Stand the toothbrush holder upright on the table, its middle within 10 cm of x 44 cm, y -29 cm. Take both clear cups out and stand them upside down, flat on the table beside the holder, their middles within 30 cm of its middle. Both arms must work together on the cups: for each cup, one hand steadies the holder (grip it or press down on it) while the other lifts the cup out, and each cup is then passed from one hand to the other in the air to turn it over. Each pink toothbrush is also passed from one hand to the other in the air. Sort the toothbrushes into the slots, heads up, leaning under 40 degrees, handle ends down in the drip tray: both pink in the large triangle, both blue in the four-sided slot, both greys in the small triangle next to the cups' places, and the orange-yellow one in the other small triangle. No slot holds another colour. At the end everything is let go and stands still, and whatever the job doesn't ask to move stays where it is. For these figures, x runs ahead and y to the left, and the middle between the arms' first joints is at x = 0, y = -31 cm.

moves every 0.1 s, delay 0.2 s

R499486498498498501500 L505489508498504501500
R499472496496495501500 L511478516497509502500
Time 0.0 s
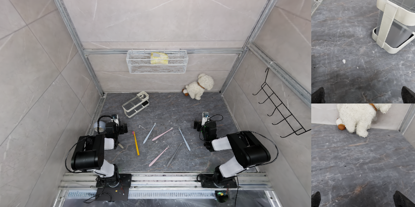C550 R587703376512534593599489491095 L428713372491554584599500511094

R496449493494492502500 L517458529495515503500
R495436494493490503500 L523443538495520504500
R493441489487487502500 L528441538492524504500
R492456482480484501500 L531449532488526504500
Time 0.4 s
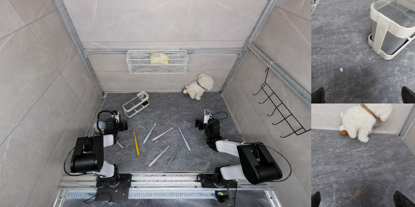C550 R586690375508533594600491495095 L430706378495556583600501505094

R491474477475482501500 L533462527484527504500
R488482473474480502500 L534474525481528505500
R487490473476481502500 L534492523480528505500
R486493474479482503500 L534502522481528505500
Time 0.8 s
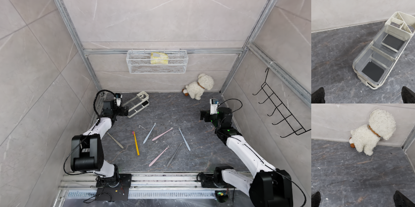C550 R586668374495540591600494508095 L437684395511558581598506482094

R488498479485486502500 L526509510485521503500
R491502485490490502500 L525514511487521503500
R494504490493494501500 L525514514488521503500
R497501494496497501500 L523508518492519502500
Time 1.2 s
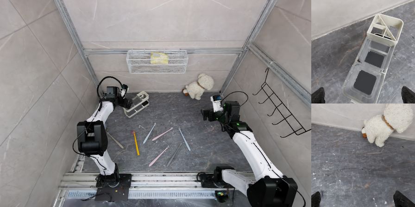C550 R583664369483553583598498521095 L444681405523569569592507462094

R498496498 L523508517492518501500
R499493500 L521508510492517501500
R499492501 L519504513494516501500
R500493501 L518505509494515500500
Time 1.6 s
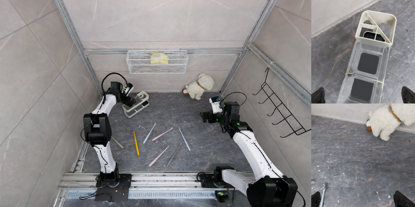C550 R582667367479558578597501525095 L449685412532576556584505446094

R500495500 L514505502494511500500
L513504500495510499500
L512503500496509499500
L513502503496509499500
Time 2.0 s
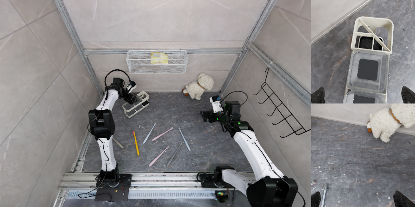C550 R582665367478558579597501526095 L452687417536579550578505437094

L513503504496508499500
L513504503496508499500
L512505502496508499500
L511503500497507499500
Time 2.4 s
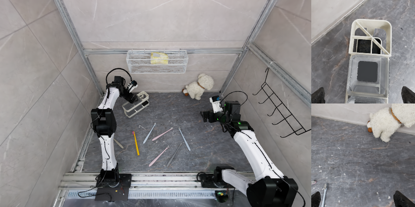C550 R582665367478558578597501526095 L454687419537581546574504433094

L509503498497505498500
L508502495497504498500
L508500497498504498500
L507500498499504498500
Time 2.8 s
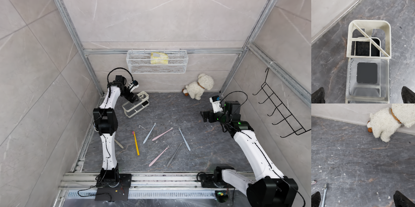C550 R582665367478558578597501526095 L455688420538582543572503430094

L507500499499503497500
L507501498499503498500
L505500499
L503499500
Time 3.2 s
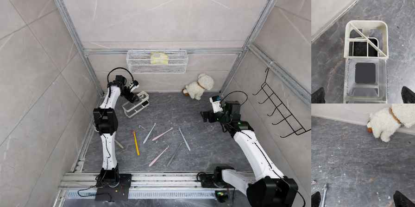C550 R582665367478558578597501526095 L456688420540582542570502429094

hold
hold
hold
hold
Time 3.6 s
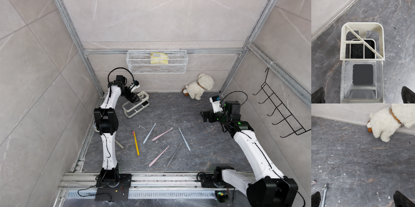C550 R582665367478558578597501526095 L457688419541582540569501428094

L498505500
L498510500
L498517501
L497522501
L496523502
L496521503
L497515503503499500500
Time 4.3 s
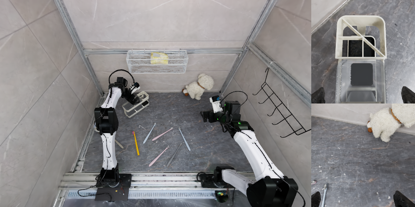C550 R582665367478558578597501526095 L457693419541582539569499428094

L497511503503499500500
L497508503504499500500
L497506503503499500500
L498505502503499500500
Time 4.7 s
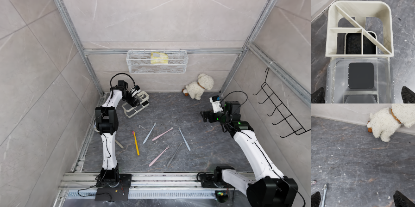C550 R582665367478558578597501526095 L458700419542583538569499427094

L497503503503499500500
L497506501
L497507500
L497505500
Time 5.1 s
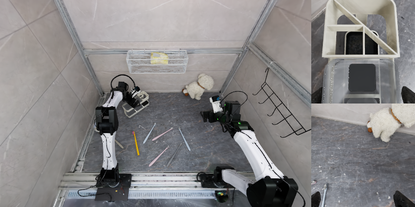C550 R582665367478558578597501526095 L458702419542582539569500427094

L497502500
L497500501
L497500500
L497500499
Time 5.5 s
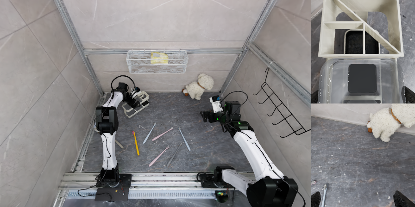C550 R582665367478558579597501526095 L458704419542582540569500427094

L497500499
L497497500
L497494501
L497493501
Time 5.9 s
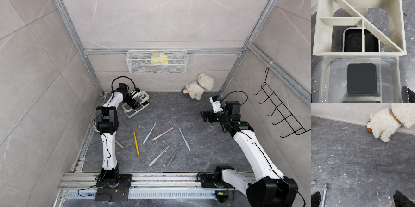C550 R582665367478558579597501526095 L458706419542582539569500427094

L497494500
L498494500
L499494500
L499494500
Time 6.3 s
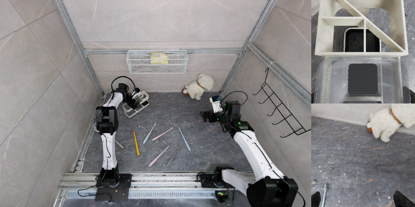C550 R582665367478558579597501526095 L457706419542582540569500428094

L499495500
L500496500
hold
hold
hold
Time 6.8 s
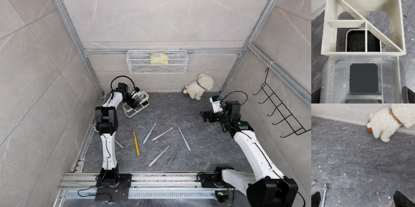C550 R582665367478558579597501526095 L457704419541581541569501428094

hold
L500501500500500500460
L500501500500500500460
L500501499500500500460
L500501500500500500460
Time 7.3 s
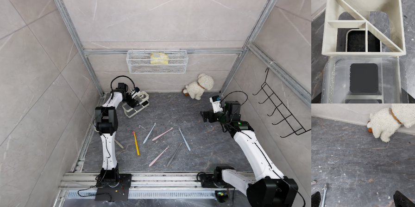C550 R582665367478558579597501526095 L457704420541581541569501428079

L500501500500500500460
hold
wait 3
R500500501500500500460 L502493499
R500500501500500500460 L503484499
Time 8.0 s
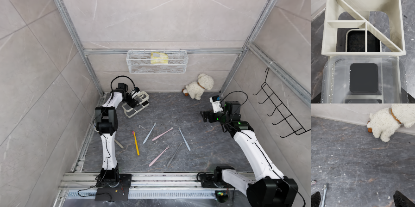C550 R582665367478558579597501526095 L457704419541581541569501428080

R500500501500500500460 L513477495500501500490
R500500501500500500470 L523469492500502500490
R493503507500499500479 L534468489501503500490
R485506513499499499494 L546467488502504499490
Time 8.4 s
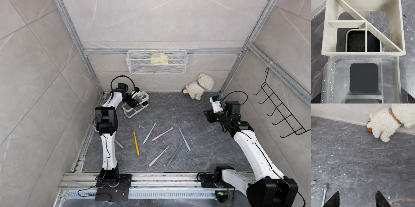C550 R582665367478558579597501526040 L457704418541582540569500428080

R481508517 L549468490504505499490
R475512522497499500500 L548472491505504498490
R475513525 L545477490505504499490
R473514528498501500500 L544480491505503499490
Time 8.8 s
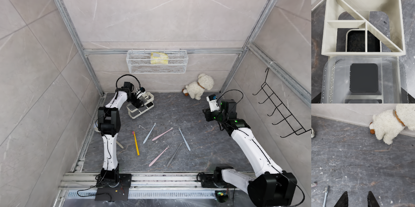C550 R578666370477558578596500528027 L469700414542583535566498425080

R481511521 L533480498506502499490
R480510522499501500500 L534477500507504498490
R478509525499501500500 L536475500508505498490
R470512531498500500500 L541474498508507498490
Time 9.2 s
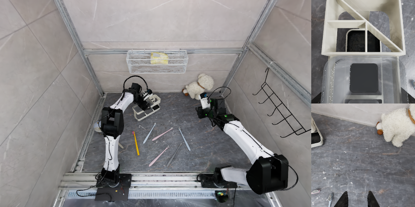C550 R570670377476561576595500530027 L481700408543585531563497422080

R477513522 L532474501508506498490
R478514521497501500500 L534474500508508497490
R476513522 L533475502508510497490
R469514529497500500500 L535476501508512496490
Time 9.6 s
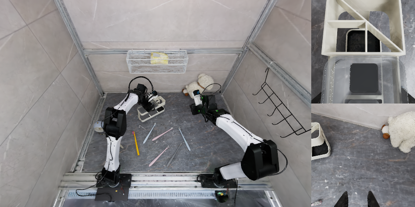C550 R562673385475562575595500531027 L490700405544585528558497419080

R477515521497500500500 L528478504508510496490
R478517520495500499500 L527489502506510496490
R476517521494499498500 L525497501504509497490
R468519526492497497500 L525501502504510497490
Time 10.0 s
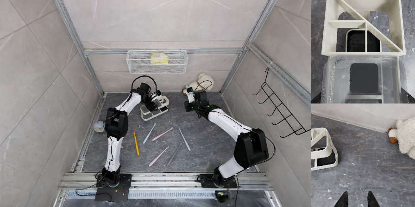C550 R554676393475563574595500532027 L497697403547584528552499415080

R477523515491498497500 L522501503504508497490
R480528510488497496500 L519507504503507497490
R482528508486497495500 L516509506503505496490
R479526512486496495500 L514512507503505496490
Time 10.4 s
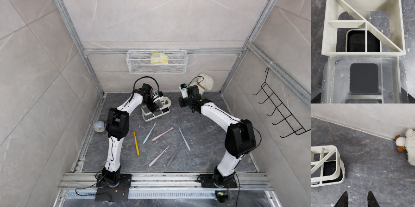C550 R545676402473564572594500535027 L500698402548584526548500412080

R480529508486495495500 L514515506503505496490
R487530499487496495500 L513513506503505497490
R489529496487496495500 L513512506503504497490
R489526495488496495500 L513509507503504497490
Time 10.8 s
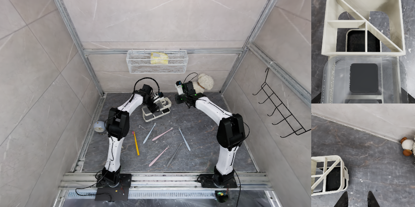C550 R540677408473568568593500537027 L500699402548583526547500412080

R488524497489496496500 L513509507503504496490
R489526496489495496500 L513508506503504497490
R490527495489495496500 L513509506502504497490
R491526495489496496500 L513509505502504497490
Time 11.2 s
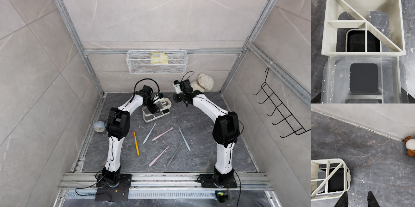C550 R537679411474572564592500538027 L500702402549583526547501412080

R490526495489496496500 L513509505502504497490
R491525494490496497500 L513508505502504497490
R493525492491496497500 L513507505502504497490
R495524490491497497500 L513507505502504497490
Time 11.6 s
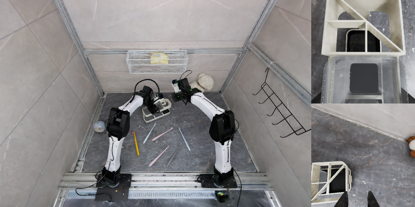C550 R535680413474574561592500539027 L500703402549583526547500412080

R496522491492497497500 L512506505502504497490
R495521492493497498500 L512506505502504497490
R495522492493497498500 L513506504502504497490
R496520492494497498500 L511505504502504497490
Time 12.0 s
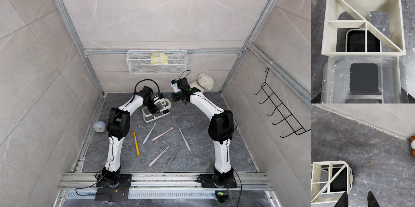C550 R534681413474576560592500540027 L501703402549583526547500412080

R498514494495498498500 L508503502501503498490
R500507496 L505502500
R501502498 L503502500
L503502500
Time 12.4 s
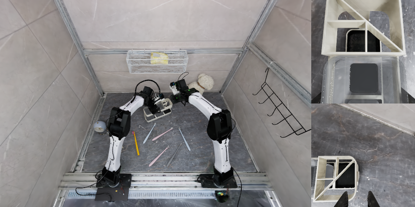C550 R533686411474579555591501542027 L503704404552581527545501411080

L503502500
L501502499
L500502499
L499502499
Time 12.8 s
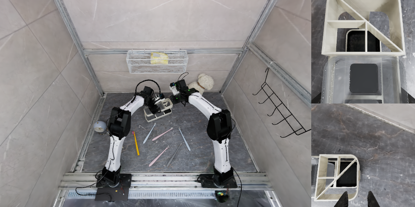C550 R533686410474580554590501543027 L504704404552581526544501410080

L499502499
L499502499
L499502499
L499502499
L499502499
L499502499
L499502499
L499502499499499501515
L500502499499499501515
L499502499499499501514
L498502499
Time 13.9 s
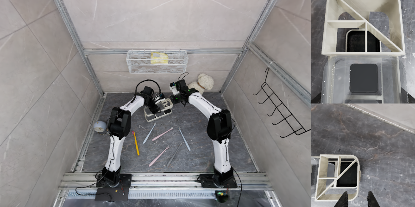C550 R533686410474580554590501543027 L504704404553581526543501410087

L495500500
L495500500
R499504503 L495496501500498499500
R498508504 L496491502501498497500
R497515507 L500486502504499492500
R496520509 L503481503506500489500
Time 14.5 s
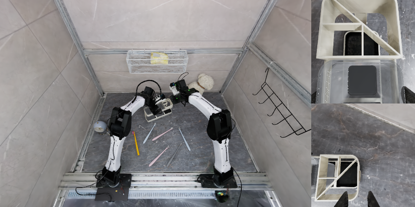C550 R533686411474580554590501543027 L505705403553581526543501410094

R496519508 L502478505506499489500
R497519506 L502478507508499489500
R497516506 L502479507508499488500
R497516505 L502479505508500489500
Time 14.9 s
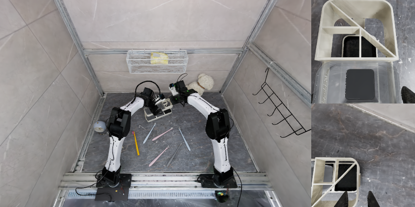C550 R532690412474580554590501543027 L506704403558577527543499410094

R497518504 L502480506508499490500
R498520503 L501481506508499490500
R498520503 L501482505508499491500
R498521503 L500483506507499491500
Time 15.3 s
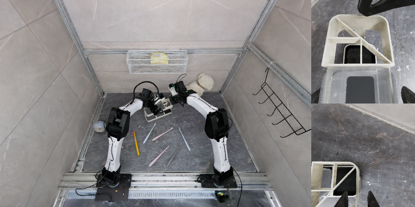C550 R532692414473579555590501543027 L508702404567568530543498410094

R499519502 L499485506506499493500
R499516500 L497487504505499496500
R500512499 L496489503504499498500
R500511499 L495490502503499499500
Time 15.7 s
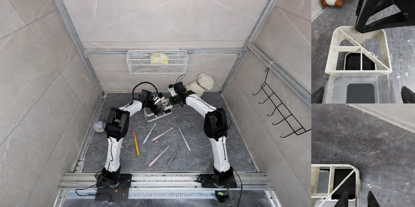C550 R531694415474579555590501543027 L509700405572562533543498410094

R500511498 L494490502503498500500
R500512498 L494490502503498500500
R500510498 L494491502
R500507499 L496491502
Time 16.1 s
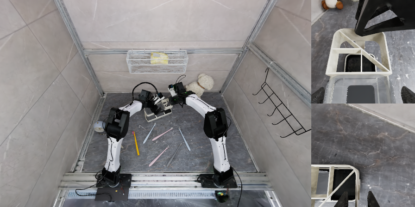C550 R531695415474579555590501543027 L510700405573560533542499409094

R499503500 L498491503
L499491503
L500491502
L500493502
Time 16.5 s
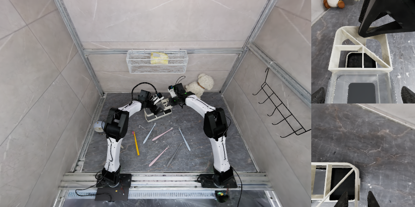C550 R531697415474580554590501543027 L508700405572560534544499410094

L500496501
hold
hold
hold
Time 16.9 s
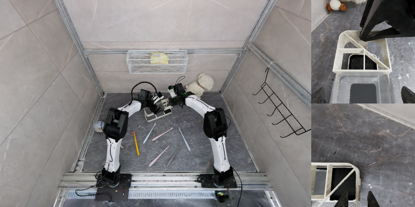C550 R531697415474580554590501543027 L508698405572559536544501410094

R501500500500501500473 L500501500499500500460
R500500500500501500473 L500500500499500500460
R500500500500501500491 L500500500499500500460
L500501500499500500460
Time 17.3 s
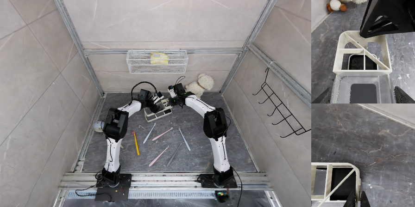C550 R531697415474580554590501543006 L508697406572559536544501410074

L500501500499501500460
L500501500500501500460
hold
hold
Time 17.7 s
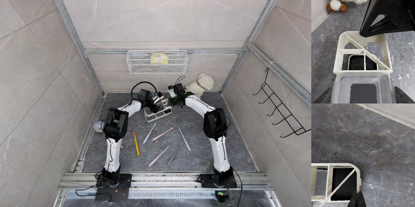C550 R531697415473580554590501543002 L508697406572559536544501410073

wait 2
L502494501
L502488501
L503476502
L503468501
L503457500
L503449498
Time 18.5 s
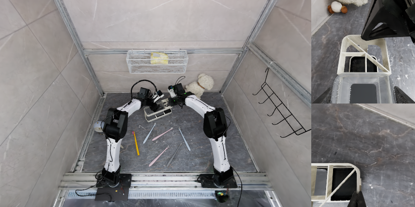C550 R531697415474580554591501542002 L508694406572560535544500410073

L502444496
L501441494
L501447493
L501454493
